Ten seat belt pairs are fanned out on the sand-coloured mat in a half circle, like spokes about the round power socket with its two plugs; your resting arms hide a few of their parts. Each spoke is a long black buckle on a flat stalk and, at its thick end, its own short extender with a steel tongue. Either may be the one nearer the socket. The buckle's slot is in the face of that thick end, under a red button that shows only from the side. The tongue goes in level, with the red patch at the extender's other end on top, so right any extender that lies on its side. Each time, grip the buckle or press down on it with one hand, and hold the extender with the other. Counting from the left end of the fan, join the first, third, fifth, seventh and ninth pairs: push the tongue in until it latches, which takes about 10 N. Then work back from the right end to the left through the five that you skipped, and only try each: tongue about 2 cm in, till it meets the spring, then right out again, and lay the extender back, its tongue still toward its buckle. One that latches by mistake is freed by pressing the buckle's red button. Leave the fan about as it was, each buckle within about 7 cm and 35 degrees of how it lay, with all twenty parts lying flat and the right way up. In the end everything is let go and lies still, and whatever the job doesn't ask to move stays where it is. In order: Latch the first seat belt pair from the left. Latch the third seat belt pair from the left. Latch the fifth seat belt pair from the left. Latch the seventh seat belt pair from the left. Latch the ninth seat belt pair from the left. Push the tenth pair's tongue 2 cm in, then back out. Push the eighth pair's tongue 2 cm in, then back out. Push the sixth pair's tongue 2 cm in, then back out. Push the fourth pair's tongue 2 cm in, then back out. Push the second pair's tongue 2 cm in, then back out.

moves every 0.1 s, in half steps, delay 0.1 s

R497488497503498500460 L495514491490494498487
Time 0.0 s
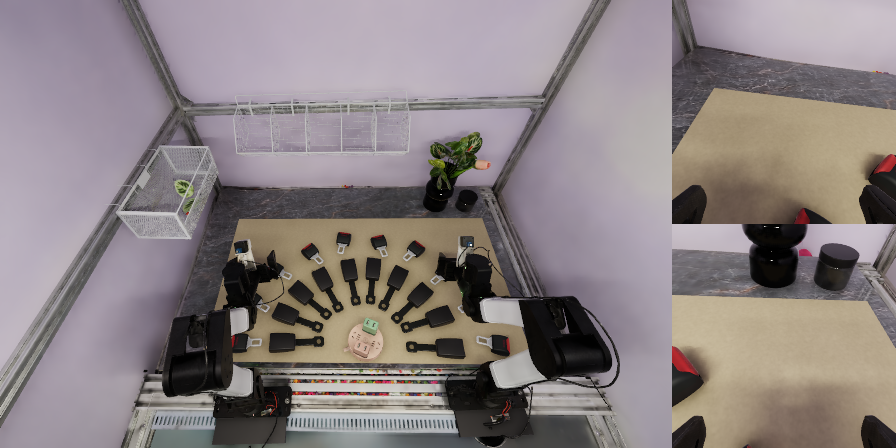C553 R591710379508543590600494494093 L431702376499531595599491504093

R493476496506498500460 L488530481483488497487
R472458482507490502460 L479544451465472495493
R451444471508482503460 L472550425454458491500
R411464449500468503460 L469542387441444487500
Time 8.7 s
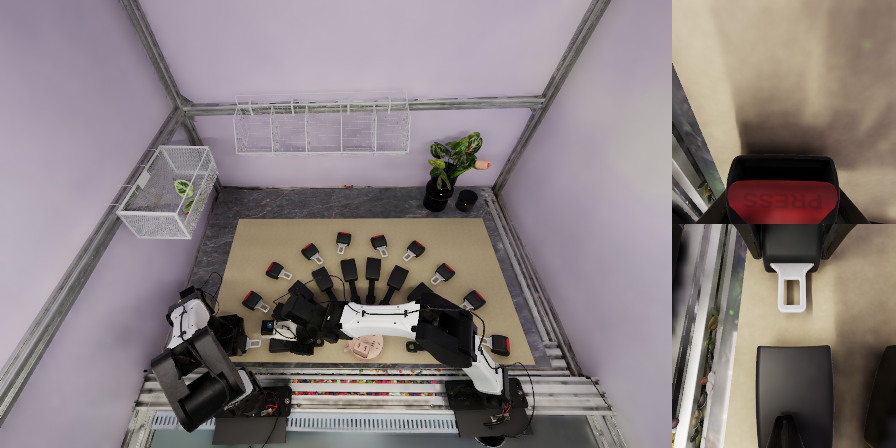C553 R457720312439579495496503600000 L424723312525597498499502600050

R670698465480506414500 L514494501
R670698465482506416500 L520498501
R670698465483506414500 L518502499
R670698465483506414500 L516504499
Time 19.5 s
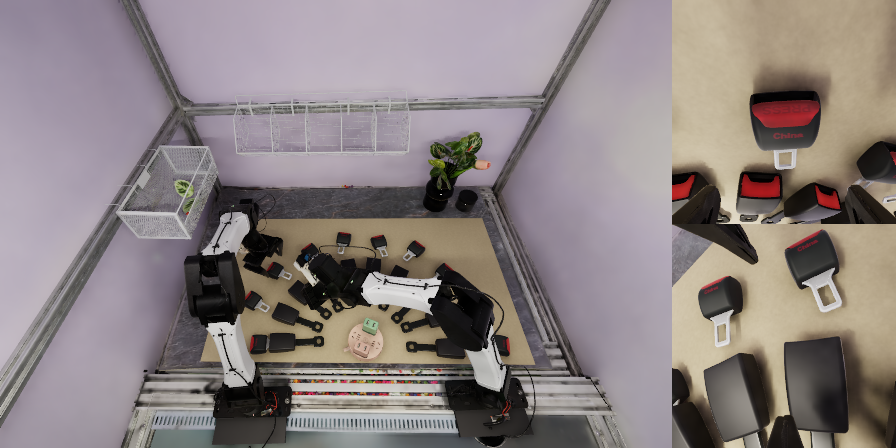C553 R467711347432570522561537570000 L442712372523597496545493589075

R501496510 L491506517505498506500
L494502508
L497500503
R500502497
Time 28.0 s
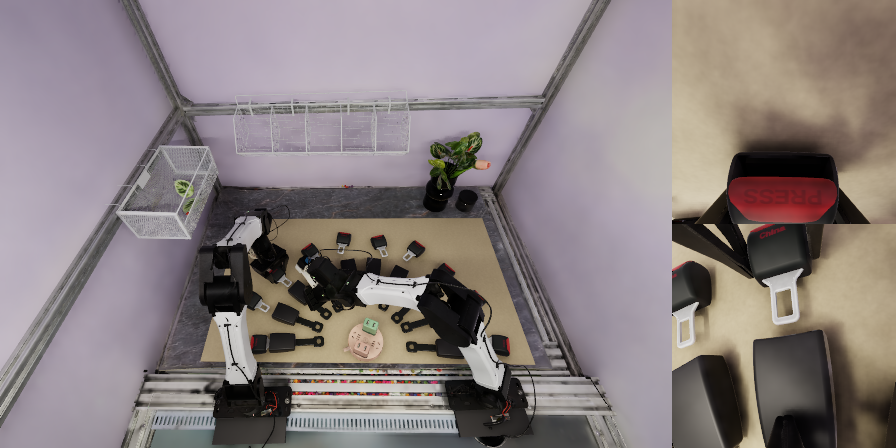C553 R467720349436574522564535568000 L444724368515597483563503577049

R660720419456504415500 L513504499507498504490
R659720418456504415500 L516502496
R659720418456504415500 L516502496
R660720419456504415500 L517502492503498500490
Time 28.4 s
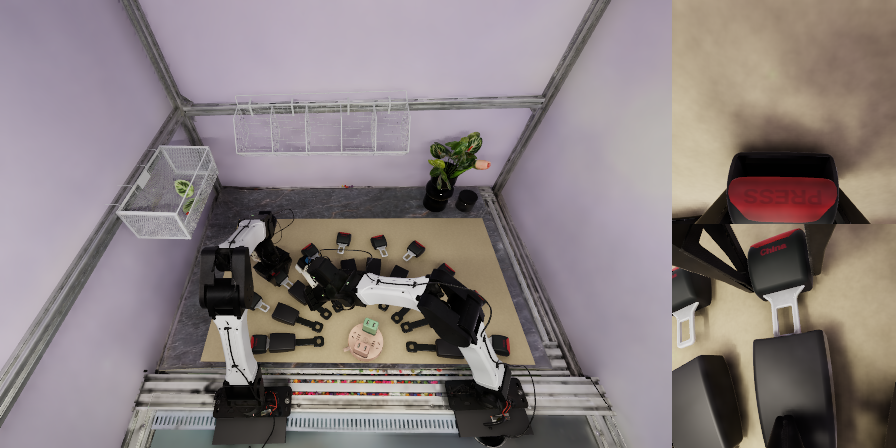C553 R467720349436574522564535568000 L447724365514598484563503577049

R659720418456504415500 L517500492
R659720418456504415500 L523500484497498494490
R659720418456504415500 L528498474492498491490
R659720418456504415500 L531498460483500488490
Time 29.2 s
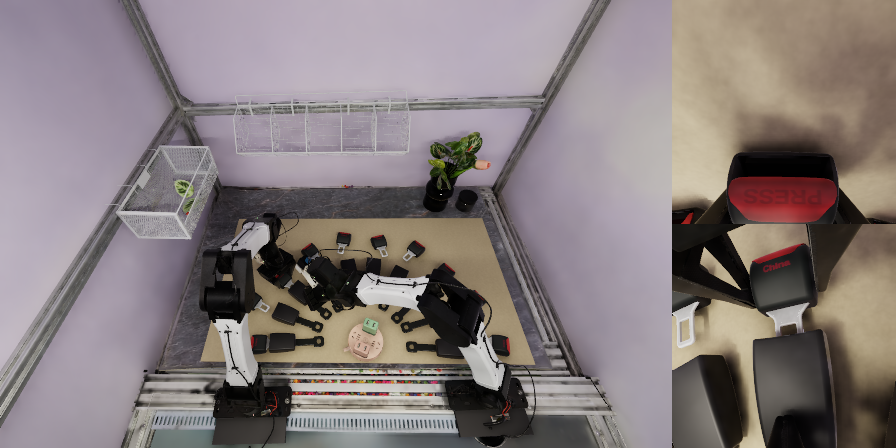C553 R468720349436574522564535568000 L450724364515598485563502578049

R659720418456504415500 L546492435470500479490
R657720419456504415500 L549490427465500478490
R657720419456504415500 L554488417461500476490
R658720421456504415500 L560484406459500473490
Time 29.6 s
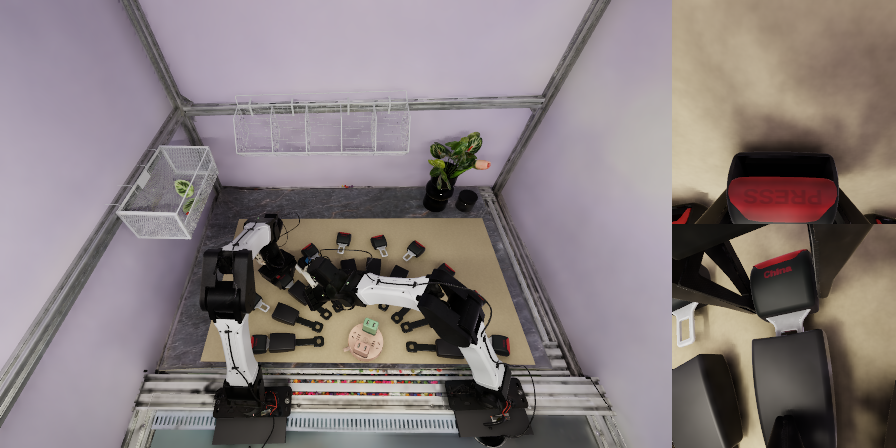C553 R468720348436574522564535568000 L451724363516597484563503577049

R660722419456504415500 L569482395453500470490
R660722419456504415500 L576480385447500467490
R657720419456504415500 L584478373443500465490
R657720419456504415500 L591476363438500462490
R657720419456504415500 L594476355433500461490
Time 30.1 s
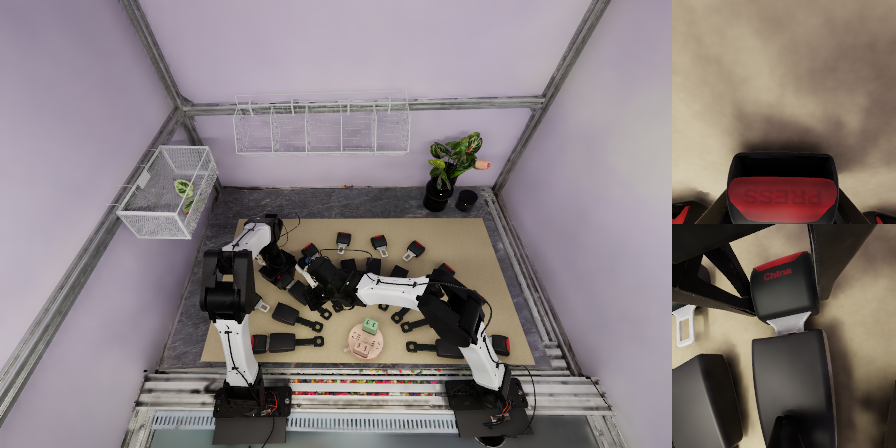C553 R468720348436574522564535568000 L452724362517597484563502578049

R658720421456504415500 L593474353432500462490
R658720421456504415500 L590474350432500462490
R657722419456504415500 L587476353433500464490
R660722419456504415500 L586478354433502464490
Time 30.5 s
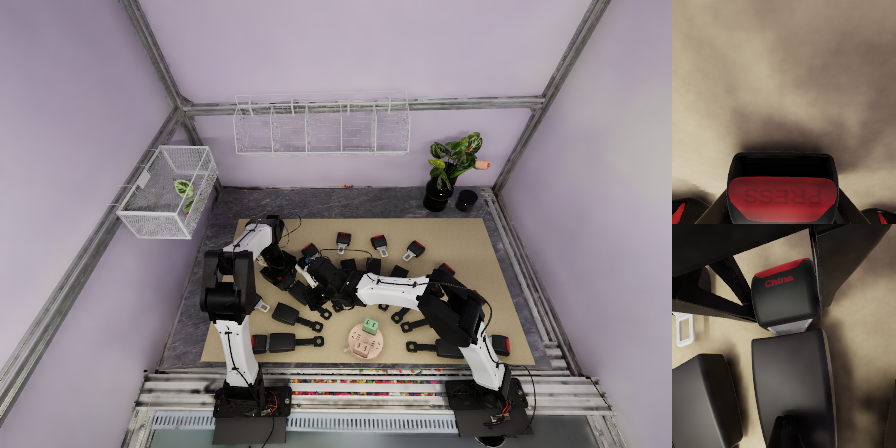C553 R468720348436574522564535568000 L453724362517597484563501578049

R660722419456504415500 L572484378444502473490
R657720419456504415500 L556492402454504480490
R657720419456504415500 L514496465483502497490
R657720419456504415500 L474500527511500515490
R660722419456506415500 L466502540518498516490
R660722419456504415500 L459500552522496518490
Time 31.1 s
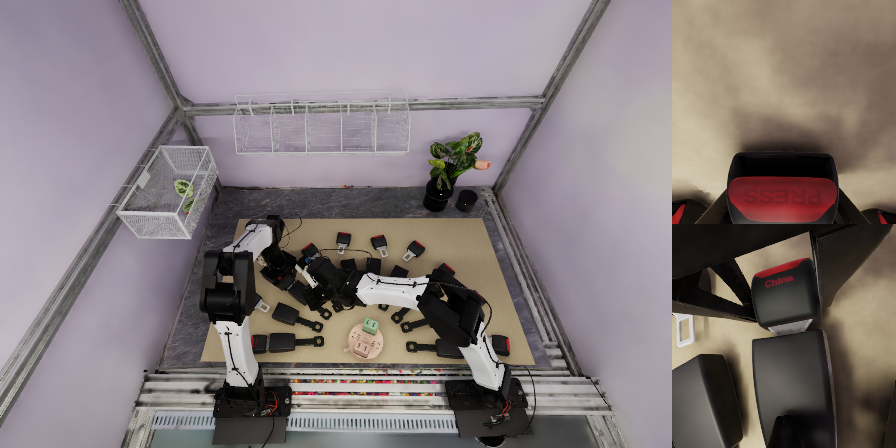C553 R467720349436574522564535568000 L453724362515598485564502577049

R660720419456504415500 L473498536514496509490
R660720419456504415500 L482498519507498504490
R659720418456504415500 L497498503500498500490
R659720418456504415500 L509498489495500494490
R659720418456504415500 L504500493496500496490
R660720419456504415500 L502500496499500499490
R660720419456504415500 L502500496
R659720418456504415500 L502500496
R659720418456504415500 L502500496
R659720418456504415500
R660720419456504415500
R660720419456504415500
R659720418456504415500
R659720418456504415500
R660720419456504415500
R659720418456504415500
R659720418456504415500
R621676439467502435500 L500504508503500500527
R582630459479502454500 L501506521507500499527
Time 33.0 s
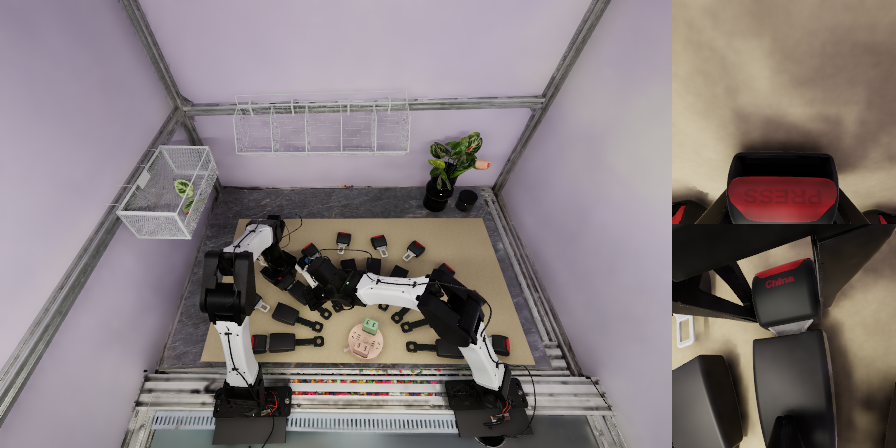C553 R467720349436574522564535568000 L453724362516598485564502577056

R530548486493500484500 L501496521511500500520
R480472511507500510500 L499488523514500501500
R484446512507502513500 L498450524527500500500
R490420510508504514500 L498418524535500500500
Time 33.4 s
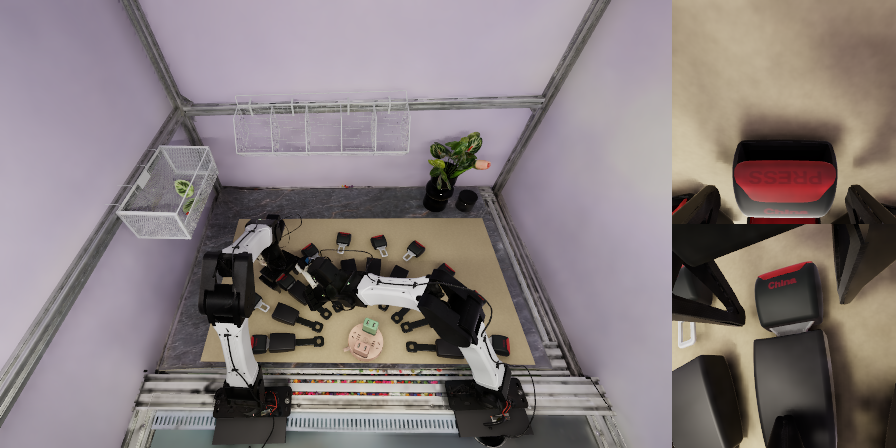C553 R467720349435573522564536568000 L453721362516598488564499577075

R499406517505514517500 L500414527538504503500
R509396522502524520500 L503426533535508505500
R534422531494546520500 L522470545522526515500
R557458537482564516500 L540500561516540523500
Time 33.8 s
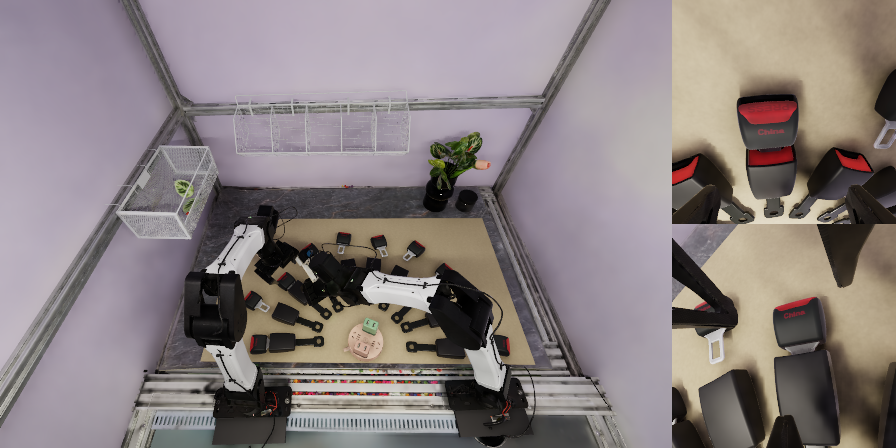C553 R468707350431567529566541563000 L454707363516599504566486574075

R582486547475582520500 L572510595520564530500
R593488556472592526500 L591518618526578536500
R600480560476598533500 L606520634533588538500
R597466563482600539500 L615518639537592537500
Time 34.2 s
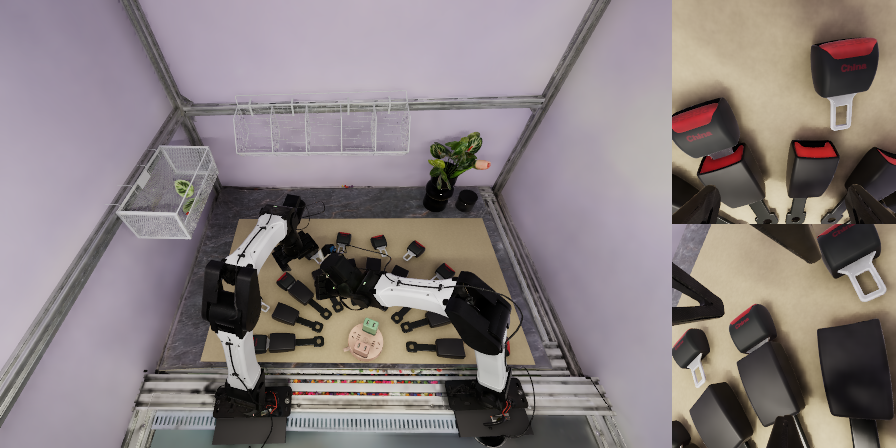C553 R481709355442569544581552526000 L470706376507599509589490544075

R597462563489598541500 L617516637540592531500
R597466560493596542500 L618518639544590527500
R591474554497586538500 L603520623540578520500
R585480547500576533500 L591522612538566514500
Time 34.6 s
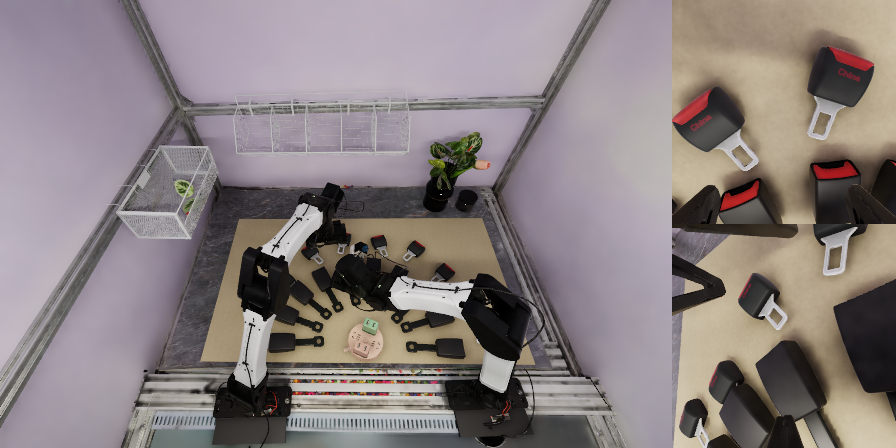C553 R496707362455564563574566486000 L492706391505597524600496497075

R564484536502556523500 L563524591529542508500
R549488529505540514500 L541526576524526505500
R532496522504524507500 L526534563517512503500
R522506518503514500500 L522540559514504503500
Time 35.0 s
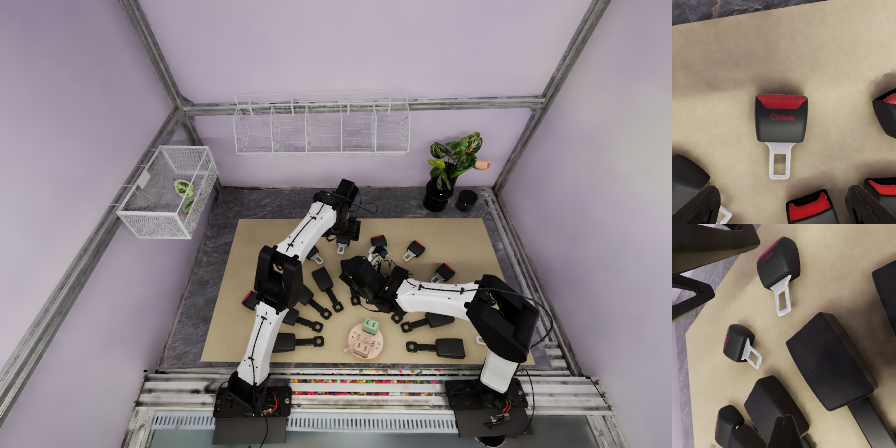C553 R503708365465561571564571470000 L499707399508595530598498479075

R515510516502510496500 L519546559513500502500
R514516515500508494500 L518550554511500503500
R512520513500508492500 L514544550511500503500
R512520513500508492500 L513536546511500503500
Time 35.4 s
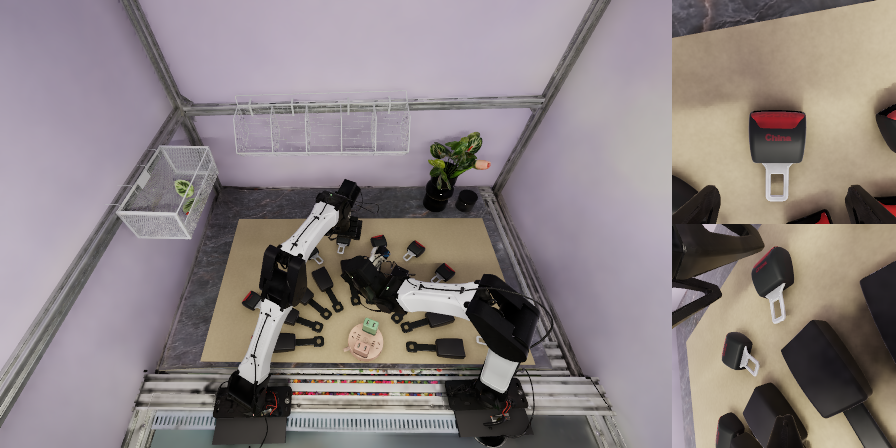C553 R504709366466561571563571469000 L500711401507595530598499479075

R511516512502506493500 L508526541511500500500
R509510513500506494500 L509522539511500500500
R508508512502506496500 L509524536511500500500
R508508512502506496500 L511524536511500500500
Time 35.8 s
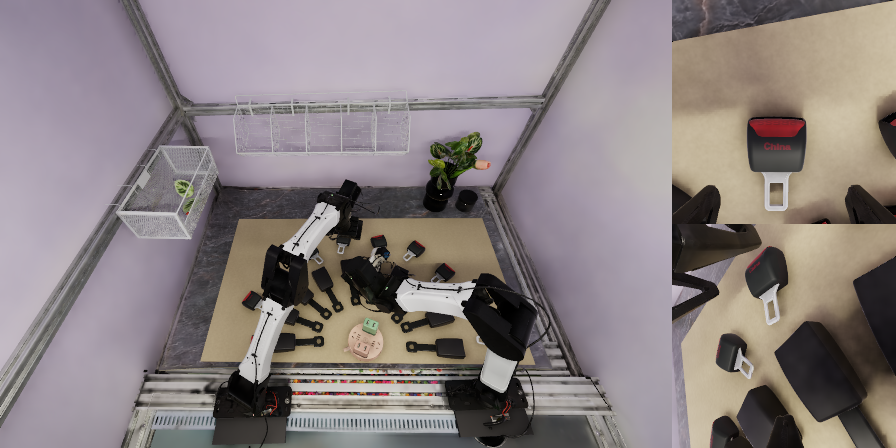C553 R504710366467562571564570468000 L500711402507595530598499479075

R508508512500504494500 L509524536511500500500
R507506510502504496500 L509522533510500502500
R504500507 L506514527508500500500
R500496506 L506500519507500499500
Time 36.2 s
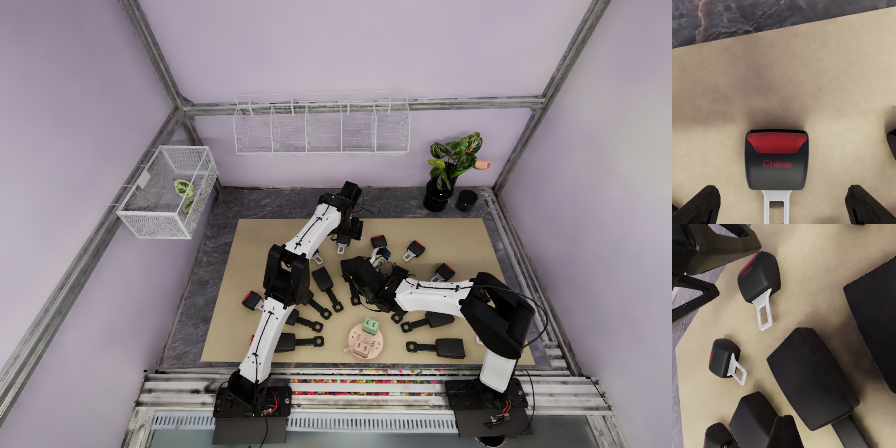C553 R506712367469563572564569467000 L501715405506594532598501479075

R497494503 L502492511
R496496501 L503490506
L501494501
L501496499
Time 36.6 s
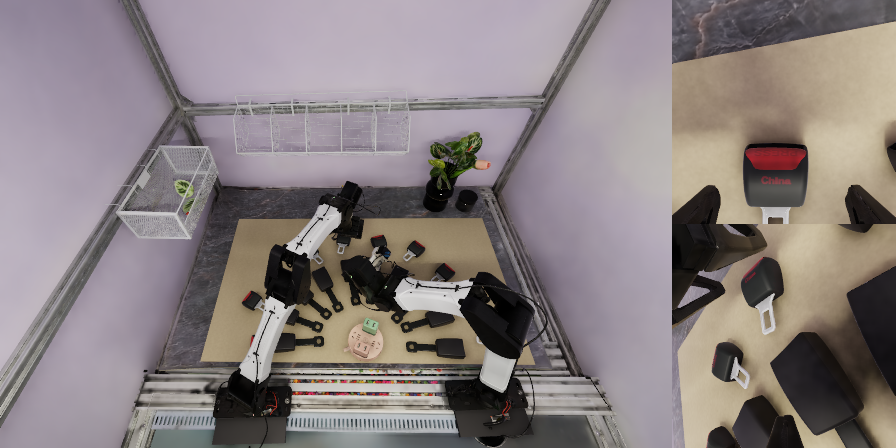C553 R505711368469562572564570468000 L501714407507593535598501479075

L500498497
L499500496
L497500497
hold
hold
L499500496
L499500496
hold
L499500496
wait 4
R503504500499500499500 L500500497
R504506499496500496500 L500500500
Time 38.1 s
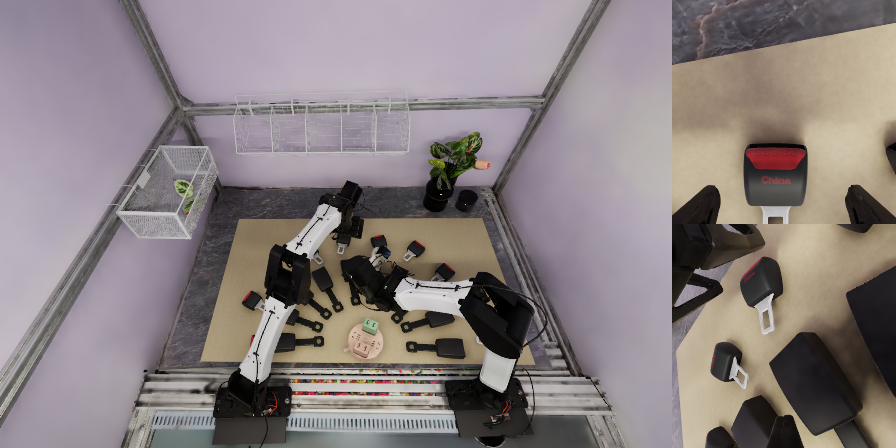C553 R505711368470562572564569467000 L501715406507594534598501479075

R506512500495502491500 L494506500500502500500
R504516502493502490500 L492512500
R504520504495504491500 L490522498497502503500
R504522504496504493500 L494514505500502500500
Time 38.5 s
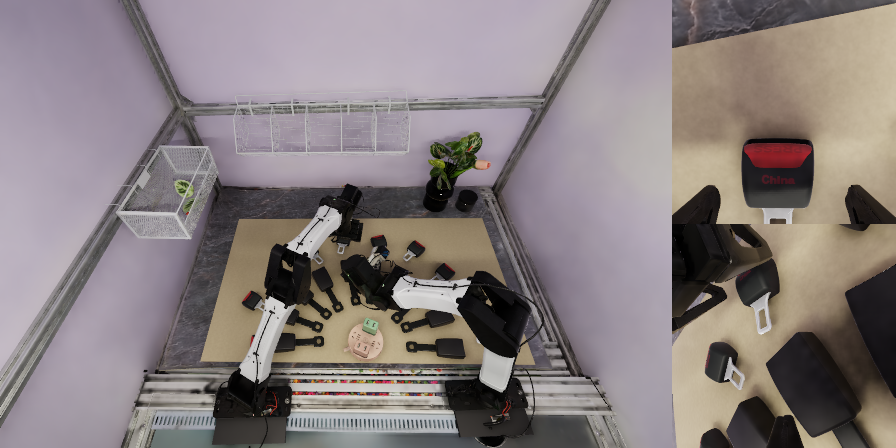C553 R505713368472565571567566466000 L500719404505595530598502478075

R504520504 L497512514501502499500
R503518506 L497524514500500500500
R503518503 L497532514497500500500
R503518503 L497540514496498501500
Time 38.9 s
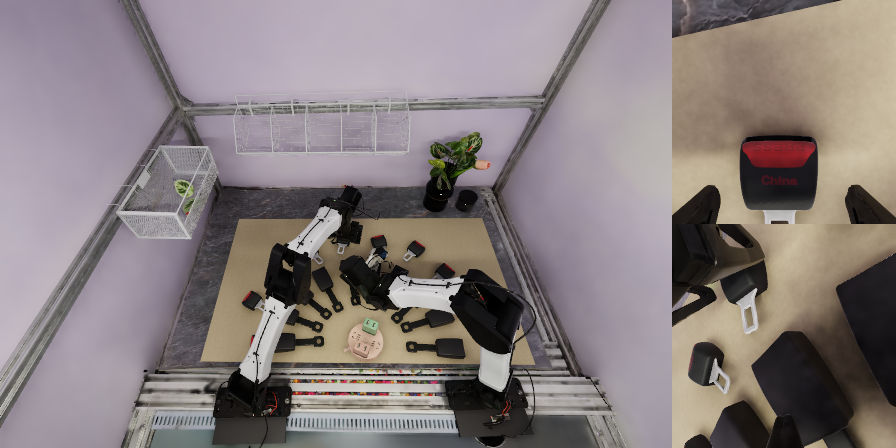C553 R505716368474567569569563464000 L500720404505595530597502477075

R506520500500502500500 L498540513
R509522497497502500500 L500534508
R516532491493502496500 L498524507
R523542484489500491500 L498518507
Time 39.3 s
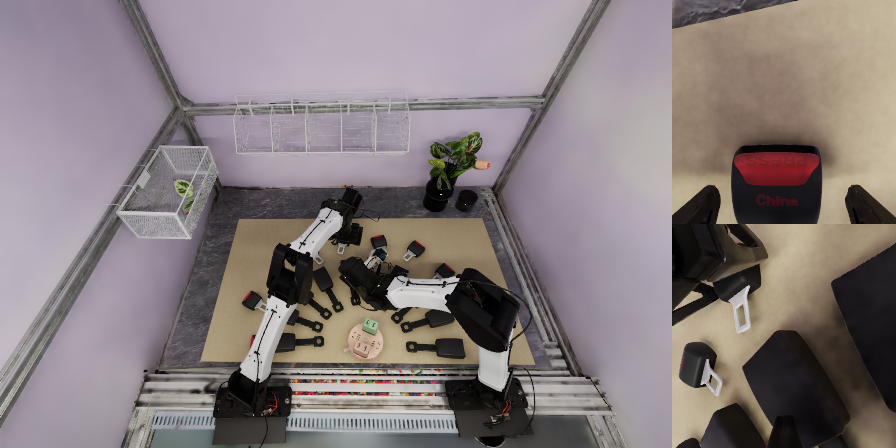C553 R505718368474568569569563464000 L500723405504596529597503477075

R523540484490500493500 L500516508
R522534485490502493500 L500518508
R519528488493500496500 L500518508
R519526488493500496500 L498518507
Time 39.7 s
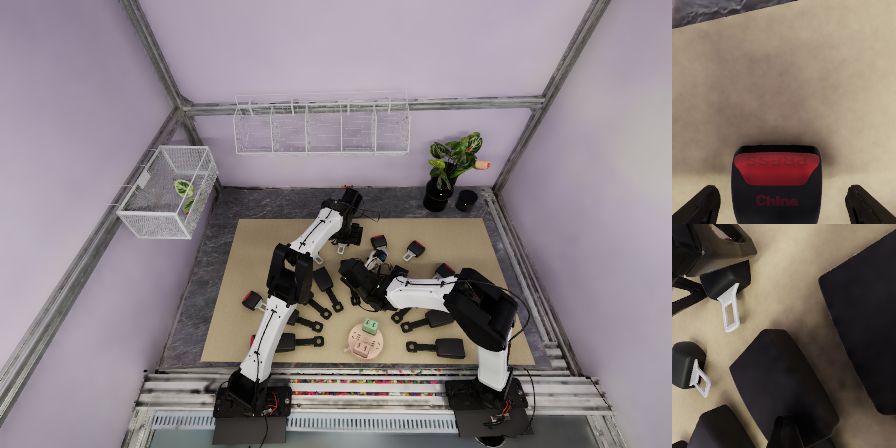C553 R506720368476569568570561463000 L501723405504596529597503477075

R519526488493500496500 L498516507
R517526486493500496500 L497508506
R519526488493502496500 L498502507
R519526488493500496500 L498496504
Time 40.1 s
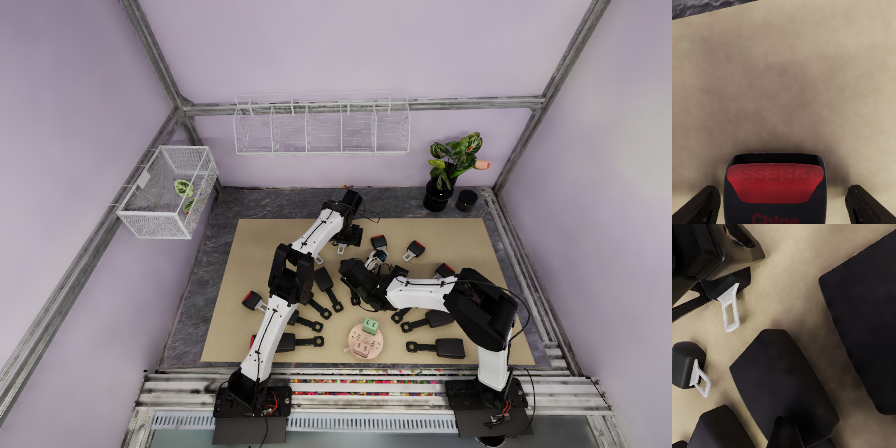C553 R506720368476569568570561463000 L500726405504596528597503477075

R519526488493500496500 L498496504
R516526488493500496500
R516526488492500494500
R516526488492500494500
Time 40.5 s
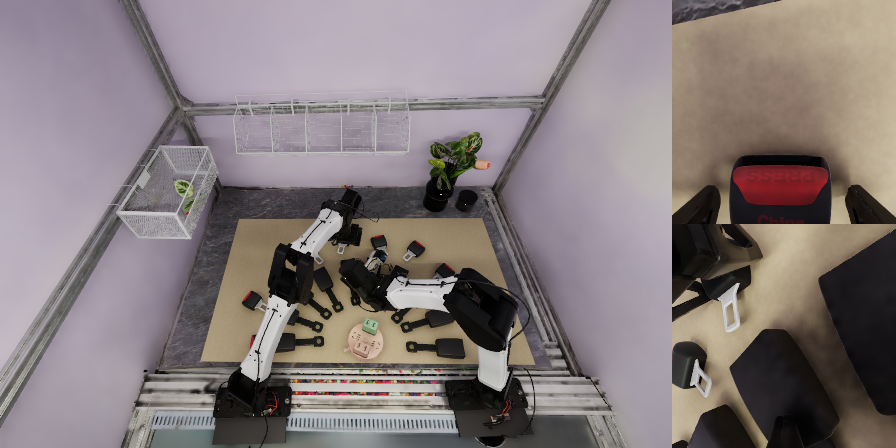C553 R506720368475568569570562464000 L500725405504596528597503478075

R520532484490500493500 L500498500500500500460
R525536480488500490500 L500498500500500500460
R538556467481500482500 L499498499499500501477
R553574454473498476500 L499498496499500501484
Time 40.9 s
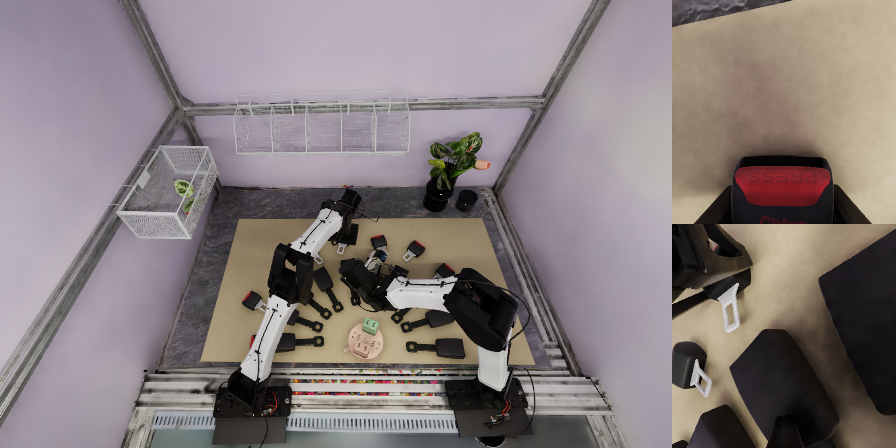C553 R506720368475568569570562464000 L500725406503596528597503478050

R570600435463496466500 L499486499500498500484
R589628417452496457500 L500474503504496499484
R604650403445496450500 L496470501504484499490
R620670391438496443500 L491468503504472499490
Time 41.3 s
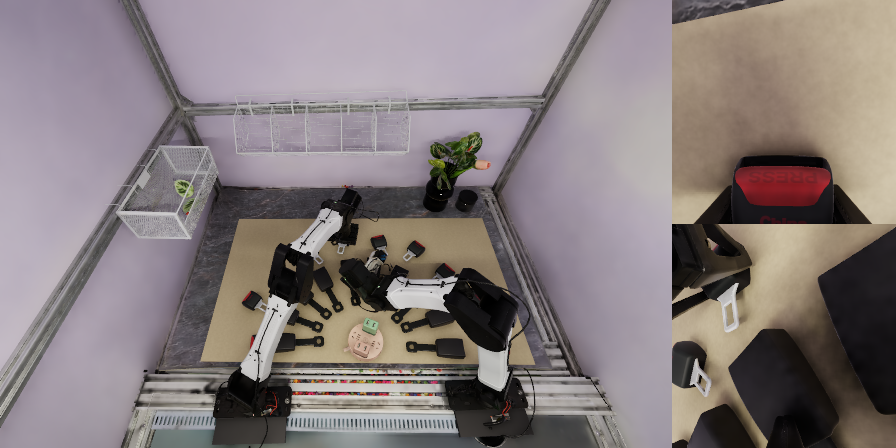C553 R506720368475569568570562464000 L500725405503596528598503480050

R624676387437496441500 L486468499504452502490
R624678387436496440500 L482472498504436504490
R624678387436496440500 L485482498504440504490
R623678388437496441500 L485496495500450506490
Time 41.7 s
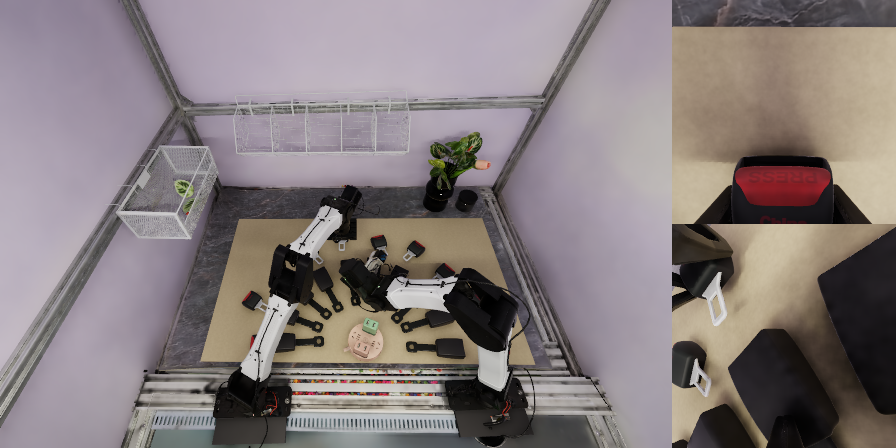C553 R506720368475569568570562464000 L498721407498595531600501505050

R623676388437496441500 L492502491500470506490
R623676388437496441500 L499498496503486506490
R623676388437496441500 L497494494503494506490
R623676388437496441500 L499492496503498506490
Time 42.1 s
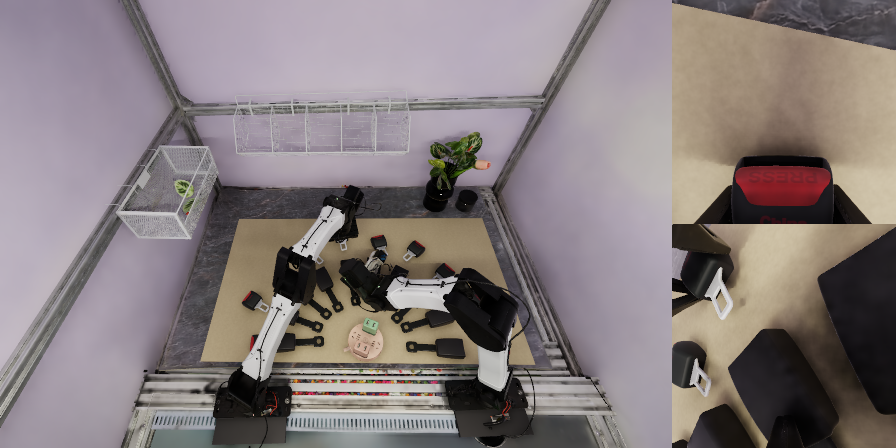C553 R506720368475569568570562464000 L497722407494595529599501517050

R623676388437496441500 L499492499503500506490
R623676388437496441500 L500490500505500506490
R623678388437496441500 L502490493505500506490
R623678388437496441500 L503490486507500504490
